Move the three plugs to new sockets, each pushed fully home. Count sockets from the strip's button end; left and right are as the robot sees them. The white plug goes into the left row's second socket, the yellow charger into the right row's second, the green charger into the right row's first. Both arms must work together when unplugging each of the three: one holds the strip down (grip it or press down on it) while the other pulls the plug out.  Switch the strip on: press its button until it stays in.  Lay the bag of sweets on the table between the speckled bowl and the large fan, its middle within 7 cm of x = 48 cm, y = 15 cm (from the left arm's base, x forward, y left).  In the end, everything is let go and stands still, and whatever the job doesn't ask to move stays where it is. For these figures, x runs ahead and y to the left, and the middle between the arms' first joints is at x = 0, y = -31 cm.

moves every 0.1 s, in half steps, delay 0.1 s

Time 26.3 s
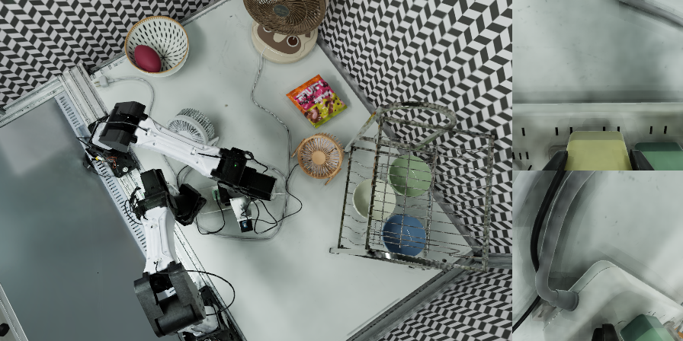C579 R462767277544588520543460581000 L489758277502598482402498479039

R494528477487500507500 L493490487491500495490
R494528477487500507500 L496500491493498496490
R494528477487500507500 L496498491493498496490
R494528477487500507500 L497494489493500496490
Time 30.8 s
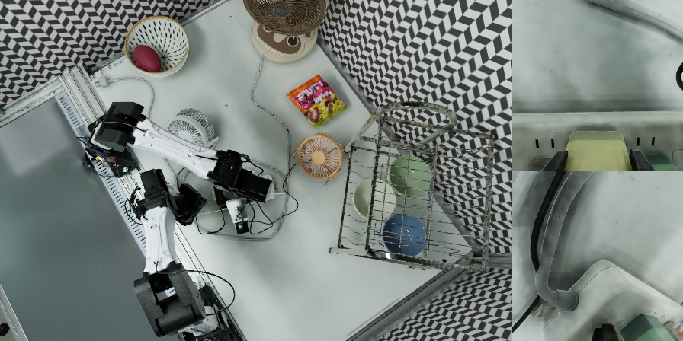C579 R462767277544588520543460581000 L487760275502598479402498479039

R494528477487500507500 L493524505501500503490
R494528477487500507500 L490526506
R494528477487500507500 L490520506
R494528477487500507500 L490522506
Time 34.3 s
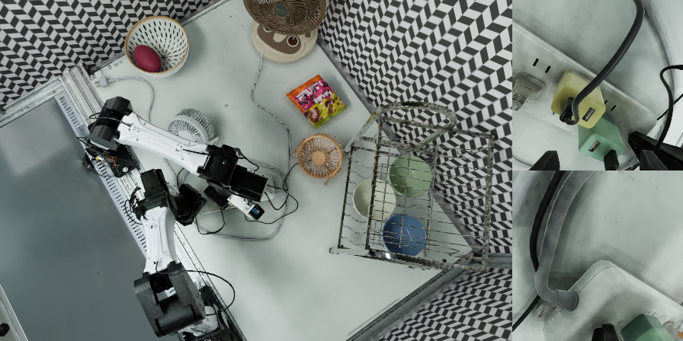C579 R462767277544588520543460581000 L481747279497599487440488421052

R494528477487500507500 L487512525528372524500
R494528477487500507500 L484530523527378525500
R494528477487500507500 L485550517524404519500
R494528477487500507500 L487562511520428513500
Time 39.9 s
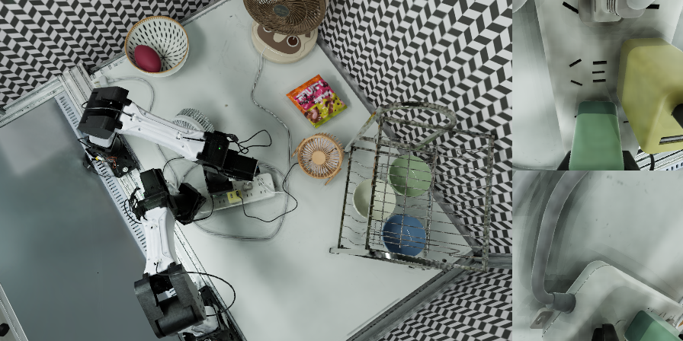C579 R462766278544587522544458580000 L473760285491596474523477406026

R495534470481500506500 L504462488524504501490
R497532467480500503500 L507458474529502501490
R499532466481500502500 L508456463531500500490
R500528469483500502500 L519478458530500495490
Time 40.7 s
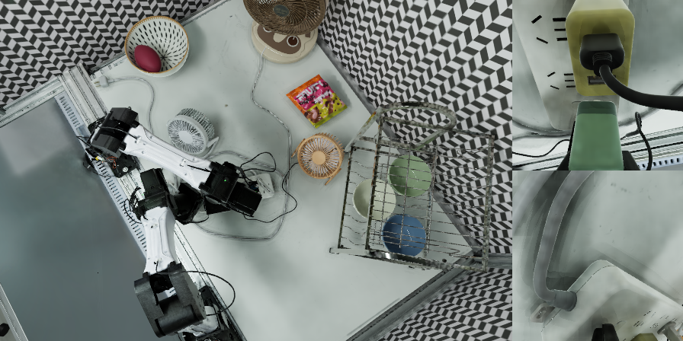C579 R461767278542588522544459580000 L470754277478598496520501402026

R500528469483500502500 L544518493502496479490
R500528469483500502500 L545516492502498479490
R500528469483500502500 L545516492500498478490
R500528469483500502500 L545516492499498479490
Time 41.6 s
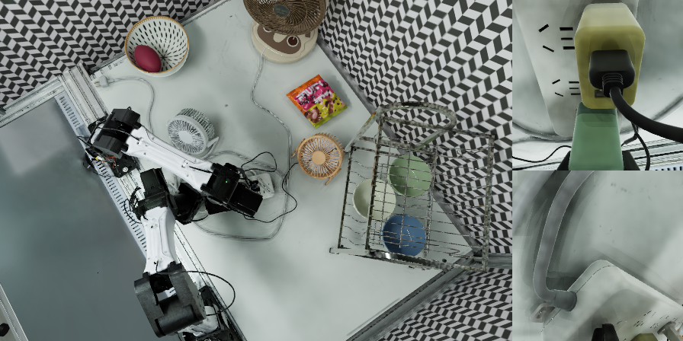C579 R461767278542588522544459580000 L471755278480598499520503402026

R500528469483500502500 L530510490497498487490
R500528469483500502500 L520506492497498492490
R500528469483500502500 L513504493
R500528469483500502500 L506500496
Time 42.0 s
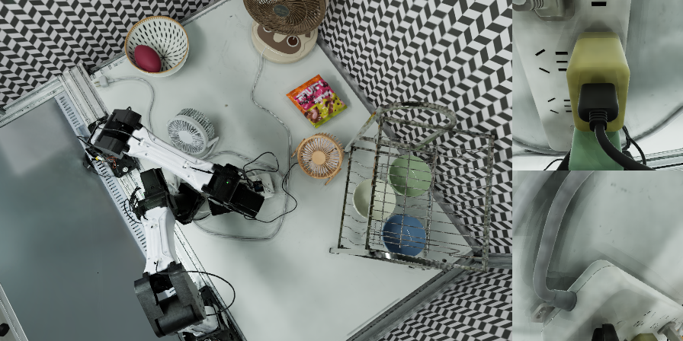C579 R461767278542588522544459580000 L474756277485599499522502402026

R500528469483500502500 L504500497
R500528469483500502500 L504500497
R500528469483500502500 L504500497
R500528469483500502500 L504500497
R500528469483500502500 L504500497
R500528469483500502500 L504500497
R500528469483500502500 L504500497
R500528469483500502500 L504500497
R500528469483500502500 L504500497
R500528469483500502500 L504500497
R500528469483500502500
R500528469483500502500
R500528469483500502500
R500528469483500502500
R500528469483500502500 L502504501
R500528469483500502500 L500508500502502501490
R500528469483500502500 L500512500
R500528469483500502500 L499516502503500504490
R500528469483500502500 L498516504
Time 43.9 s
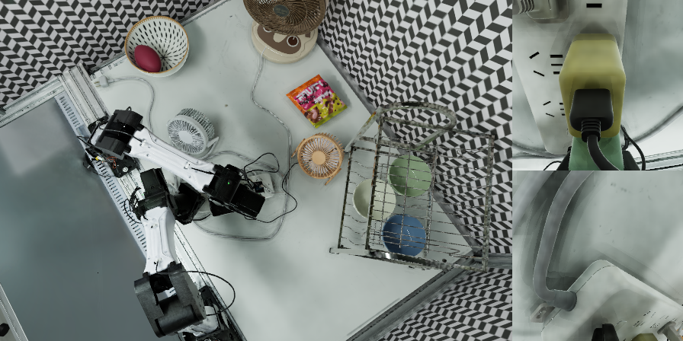C579 R461767278542588522544459580000 L475758276484599498522501402026

R499528468483500502500 L497516505504500505490
R499528468483500502500 L497510505
R499528468483500502500 L497508505
R499528468483500502500 L496504503
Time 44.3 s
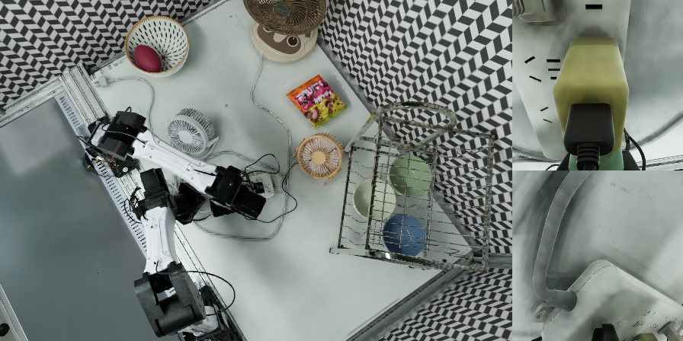C579 R461767278542588522544459580000 L475759276483599498522502402026

R499528468483500502500 L496504503
R499528468483500502500 L498504504
R499528468483500502500 L498504504
R499528468483500502500 L498504504
R499528468483500502500 L496502503
R499528468483500502500 L496502503
R499528468483500502500 L498502504
R499528468483500502500 L498502504
R500528469483500502500 L498502504
R499528468483500502500
R499528468483500502500 L497502501
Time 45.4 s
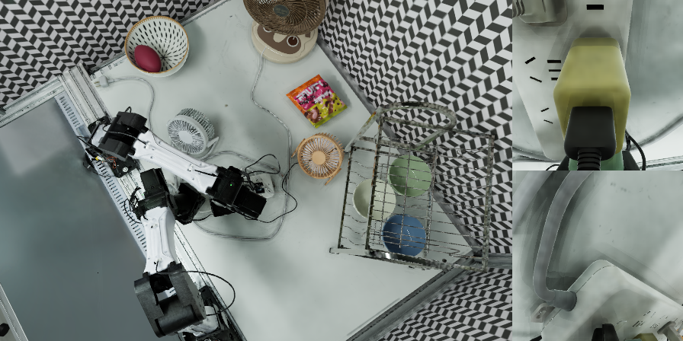C579 R461767278542588522544459580000 L475759277483599499522503402026

R499528468483500502500 L496512503501502498490
R499528468483500502500 L495520506500500496490
R499528468483500502500 L495524506
R499528468483500502500 L495524504
R500528469483500502500 L495520504
R499528468483500502500 L495522504
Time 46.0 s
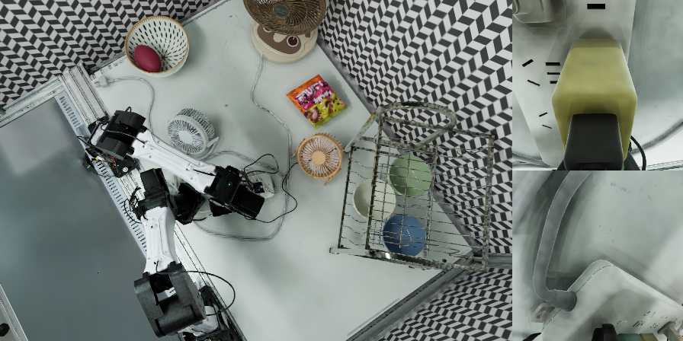C579 R461767278542588522544459580000 L474761277485599498522502402026

R499528468483500502500 L497524505
R499528468483500502500 L497526505
R499528468483500502500 L495524504
R499528468483500502500 L495524504
R499528468483500502500 L495524504
R499528468483500502500 L495526504
R499528468483500502500 L498508504
R499528468483500502500 L499492502501500498490
R499528468483500502500 L499492502
R499528468483500502500 L499494502
R499528468483500502500 L499494502
R499528468483500502500 L499494502
R499528468483500502500 L501494503
R499528468483500502500 L499494502
R499528468483500502500 L499494502
R499528468483500502500 L499494502
R499528468483500502500 L499494502
R499528468483500502500 L499494502
R499528468483500502500 L499494502
R499528468483500502500 L499494502
R499528468483500502500 L501494503
R499528468483500502500 L500494500499500497528
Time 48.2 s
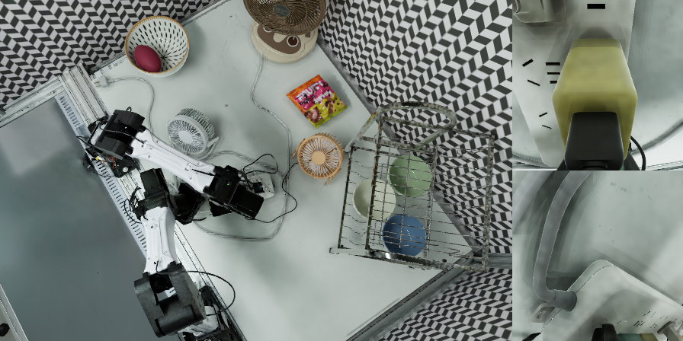C579 R461767278542588522544459580000 L474761277485599498522501402026

R499528468483500502500 L500494500499500497528
R499528468483500502500 L498472499498500499518
R499528468483500502500 L493450496
R499528468483500502500 L496416498493506501500
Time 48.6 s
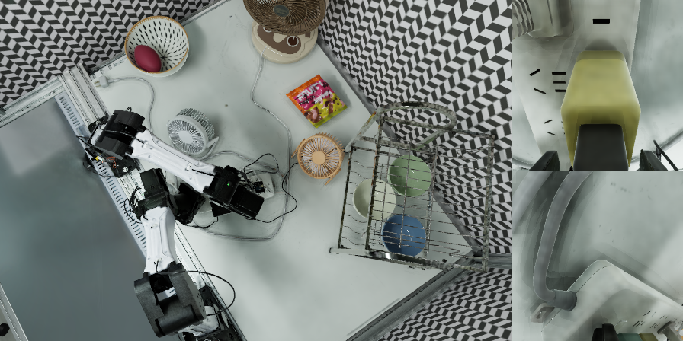C579 R461767278542588522544459580000 L476761278488599500522503402052

R499528468483500502500 L499390502491510500500
R499528468483500502500 L514404512486544488500
R499528468483500502500 L519430523479578480500
R499528468483500502500 L525462535477602475500
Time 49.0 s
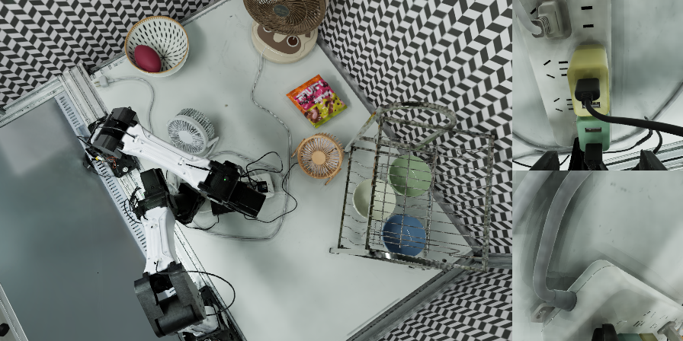C579 R461767278542588522544459580000 L478749277492600498512499401052

R499528468483500502500 L535484536475616469500
R499528468483500502500 L548494525471624465500
R499528468483500502500 L556494513466630460500
R499528468483500502500 L559488508464632457500
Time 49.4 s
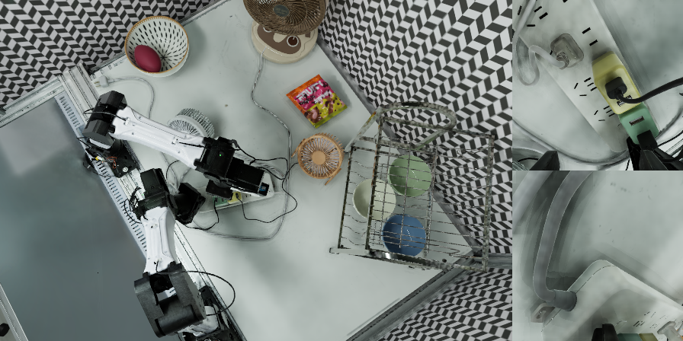C579 R461767278542588522544459580000 L482748287500600493462493408052

R499528468483500502500 L560484506460634455500
R499528468483500502500 L556494500460632455500
R499528468483500502500 L555506494460630455500
R499528468483500502500 L541540476468598466500
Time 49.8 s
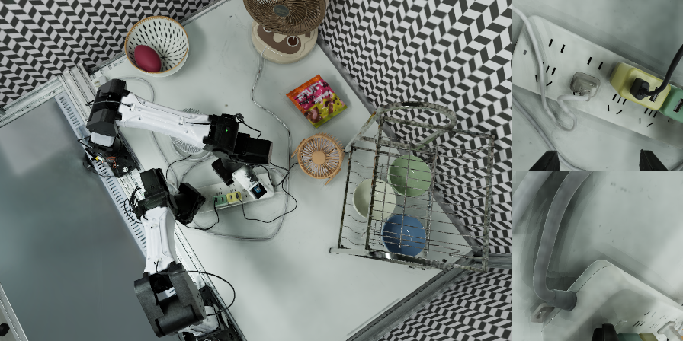C579 R461767278542588522544459580000 L490748293507597477417493445052

R499528468483500502500 L531574462475566478500
R499528468483500502500 L518582455479540489500
R499528468483500502500 L513576457481524493500
R499528468483500502500 L517556459481516493500
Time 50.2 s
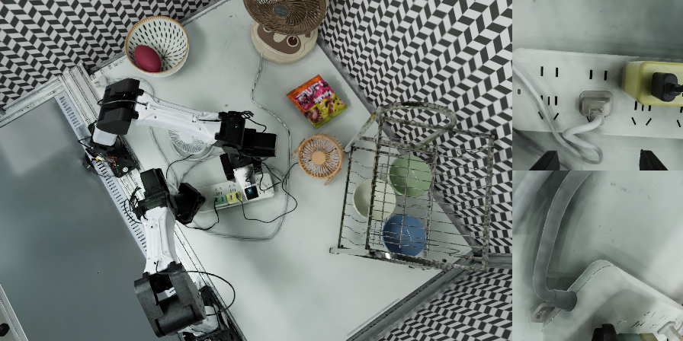C579 R461767278542588522544459580000 L493758293506595469404497472052

R499528468483500502500 L517542459481512493500
R499528468483500502500 L515526463482510495500
R499528468483500502500 L508516468483508498500
R499528468483500502500 L502510470485508499500
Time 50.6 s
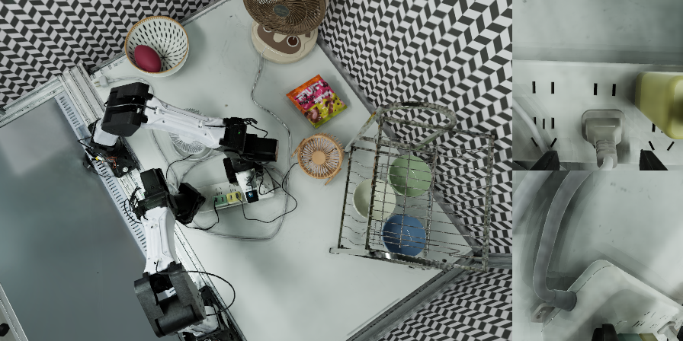C579 R461767278542588522544459580000 L494764292508594468403500475052

R499528468483500502500 L499508470484508501500
R499528468483500502500 L497508471484508501500
R499528468483500502500 L497506471484508501500
R499528468483500502500 L498506474486506502500
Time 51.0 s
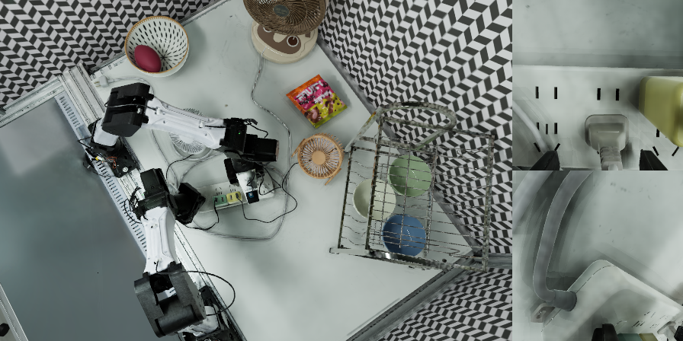C579 R461767278542588522544459580000 L495765291509594467403501476052

R499528468483500502500 L497506480489504503500
R499528468483500502500 L497502487492502503500
R499528468483500502500 L499498493
R499528468483500502500 L501496498
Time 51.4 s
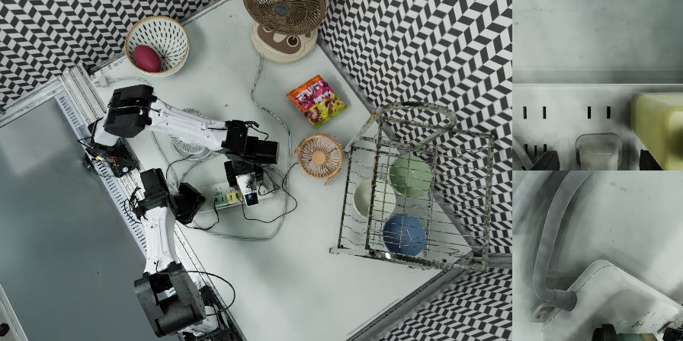C579 R461767278542588522544459580000 L494766288507592461403498478052

R499528468483500502500 L502496501
R499528468483500502500 L503498504
R499528468483500502500 L503498504
R499528468483500502500 L503498504
R499528468483500502500 L503498504
R499528468483500502500 L503498504
R499528468483500502500
R499528468483500502500
R499528468483500502500 L501498503
R499528468483500502500 L500498504503500499491
R499528468483500502500 L499498506503500499491
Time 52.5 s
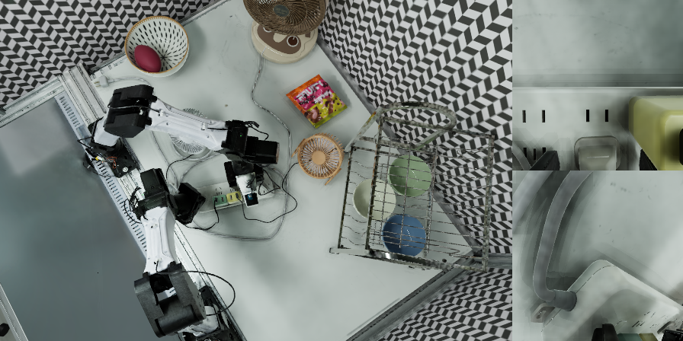C579 R461767278542588522544459580000 L494766287507592461402498478050

R499528468483500502500 L499498506503500499482
R499528468483500502500 L500498504503500499482
R499528468483500502500 L500498504503500499482
R499528468483500502500 L500498504503500499482
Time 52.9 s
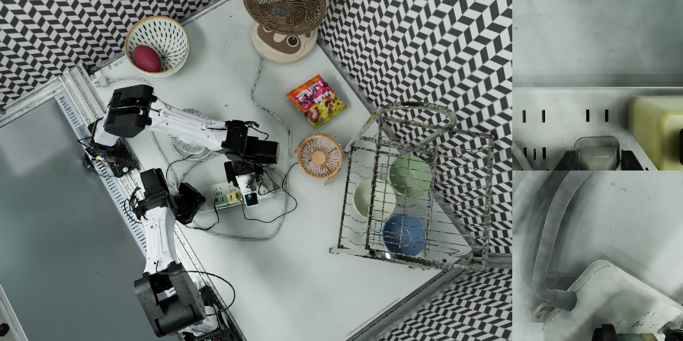C579 R461767278542588522544459580000 L494766287507592461402498478026

R499528468483500502500 L500498504501500498485
R499528468483500502500 L501498503501500498486
R499528468483500502500 L501498503501500498491
R499528468483500502500 L499498502501500498491
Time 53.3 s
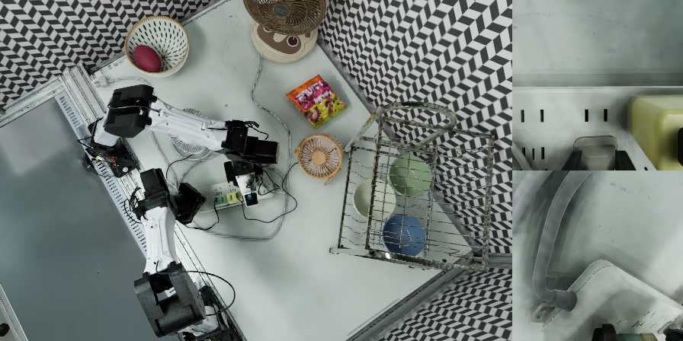C579 R461767278542588522544459580000 L494766287506592461402498478022

R499528468483500502500 L499498502501500498491
R499528468483500502500
R499528468483500502500
R499528468483500502500
R499528468483500502500
R499528468483500502500
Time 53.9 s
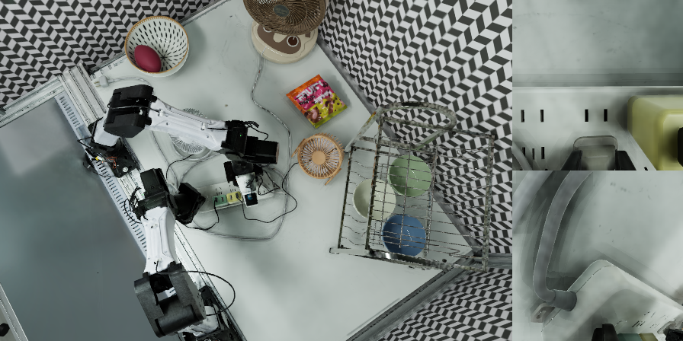C579 R461767278542588522544459580000 L494766287507592461402498478022

R499528468483500502500
R499528468483500502500
R499528468483500502500 L497498501504500488490
R499528468483500502500 L496498498507498474490
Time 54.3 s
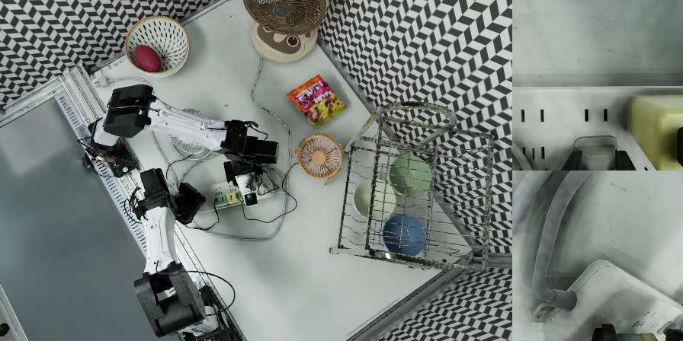C579 R461767278542588522544459580000 L494766288508592461402499478022

R499528468483500502500 L498498499508498466490
R499528468483500502500 L501496498510498463490
R500528469483500502500 L505498494508500466490
R500528469481500502500 L505502489509502469490
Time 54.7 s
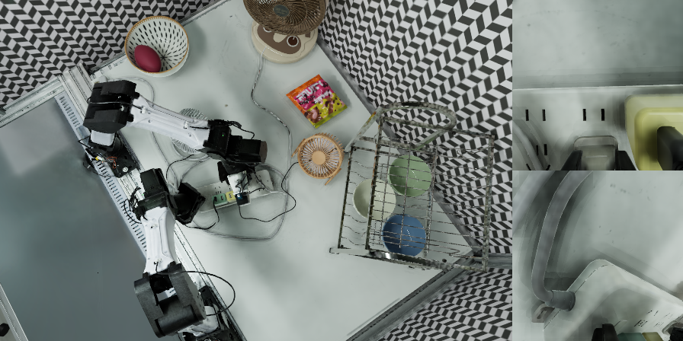C579 R461767279542588522544459580000 L492764289523590464404516477022

R500528469481500502500 L508504488506502479490
R500528469481500502500 L508502488502502487490
R500528469483500502500 L510494489497502501490
R500528469483500502500 L509486491495500511490
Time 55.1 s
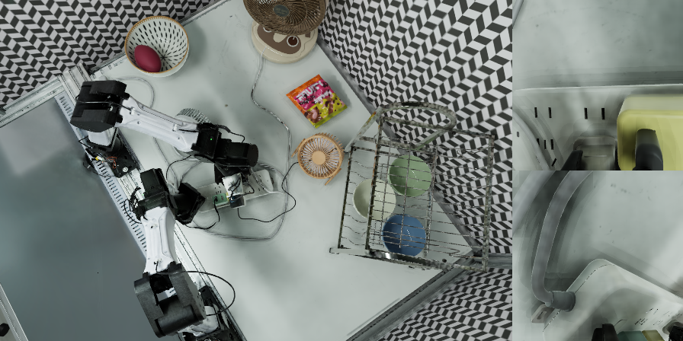C579 R461767278542588522544459580000 L492764289532589469406526478022

R500528469483500502500 L512476490492500520490
R500528469483500502500 L512472490488500528490
R500528469483500502500 L493484487487502529490
R500528469483500502500 L468496492488502532490
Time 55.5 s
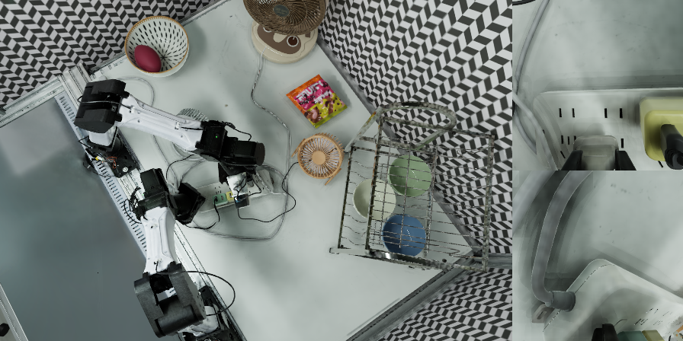C579 R461767278542588522544459580000 L496758289529590468405523479022

R500528469483500502500 L446508486488502532490
R500528469483500502500 L441510479488502528490
R500528469483500502500 L448506473486500522490
R500528469483500502500 L450504474486500518490
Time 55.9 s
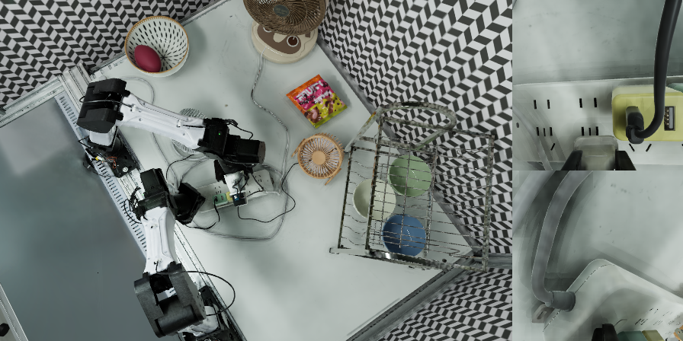C579 R461767278542588522544459580000 L490759289518593468403512479022

R500528469483500502500 L465500473486500513490
R500528469483500502500 L480498469486500509490
R500528469483500502500 L491500469486500506490
R500528469483500502500 L492504471488498505490
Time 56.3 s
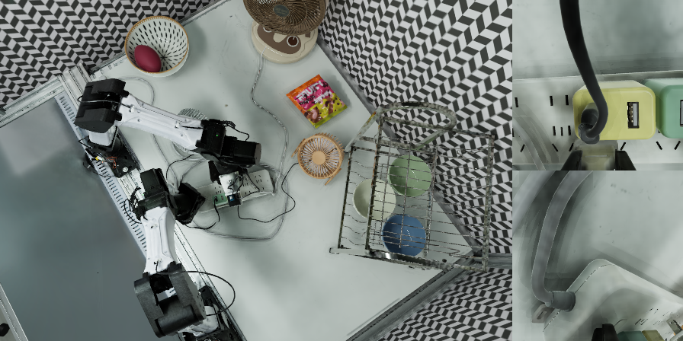C579 R461767278542588522544459580000 L485761289514594468403507479022

R500528469483500502500 L493504474488498505490
R500528469483500502500 L497502476488498505490
R500528469483500502500 L498498477489500503490
R500528469483500502500 L498498477487500503490
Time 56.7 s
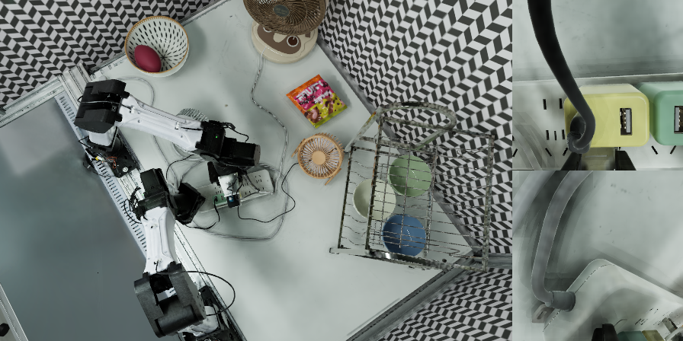C579 R461767278542588522544459580000 L485762288513594467403506478022

R500528469483500502500 L500498478487500503490
R500528469483500502500 L498498479489500503490
R500528469483500502500 L498498481489500503490
R500528469483500502500 L498500486492500503490
R500528469483500502500 L500500491
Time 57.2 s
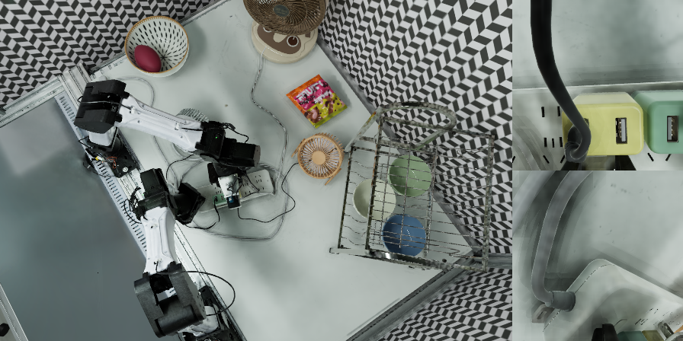C579 R461767278542588522544459580000 L484761287513593464403505478022

R500528469483500502500 L500500491
R500528469483500502500 L500500491
R500528469483500502500 L502500492
R500528469483500502500 L502500492
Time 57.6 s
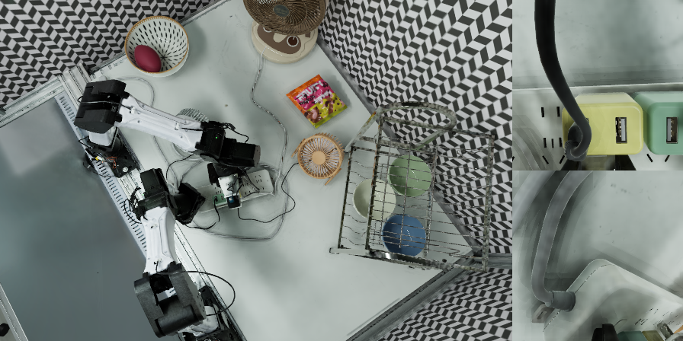C579 R461767278542588522544459580000 L484761287513592464403504477022

R500528469483500502500 L501502494
R500528469483500502500 L501502494
R500528469483500502500 L502502496
R500528469483500502500 L502502496
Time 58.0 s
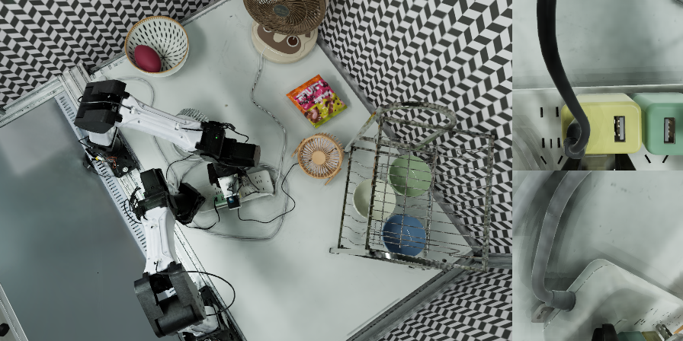C579 R461767278542588522544459580000 L484761286512592463403504477022

R500528469483500502500
R500528469483500502500
R498528470483500502500
R499528470483500502500
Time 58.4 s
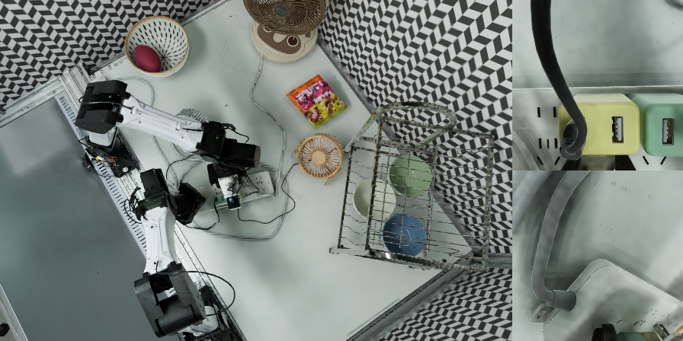C579 R461767278542588522544459580000 L484762286512592462403503478022

R499528470483500502500
R499528470483500502500
R498528470483500502500
R499528470483500502500
R499528470483500502500 L502502501
R499528470483500502500 L502508501502500501490
R499528470483500502500 L500510500
R499528470483500502500 L499514502503500504490
R498528470483500502500 L499514502
R498528470483500502500 L498514504504500505490
R498528470483500502500 L498510504
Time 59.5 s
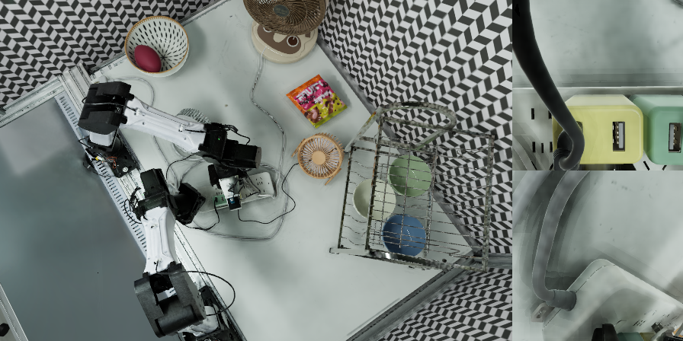C579 R461767278543588522544459580000 L484763285510592462403501478021

R498528470483500502500 L498508504
R498528470483500502500 L498508504
R498528470483500502500 L498508504
R498528470483500502500 L498508504
R498528470483500502500 L498508504
R498528470483500502500 L498508504
